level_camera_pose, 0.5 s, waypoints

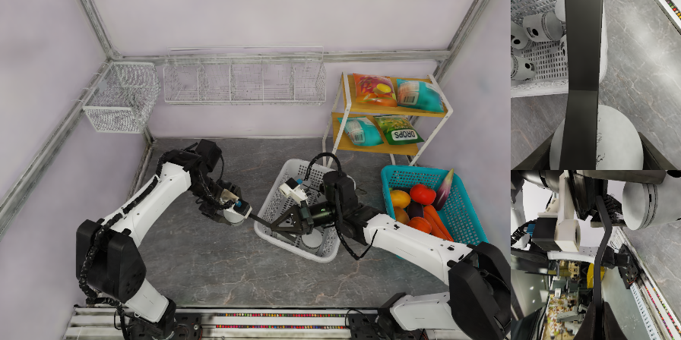R 43 615 312, -97 15 -21, 11 97 21, 8. L -74 667 388, 50 86 -4, -50 25 -83, 65. Camera 852, -1 78 63, 100 2 0
R511654328403515479511597521008 L482667347550586496450525417065

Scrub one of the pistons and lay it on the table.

R514659326403517480514598515000 L481667347550587496450525417052
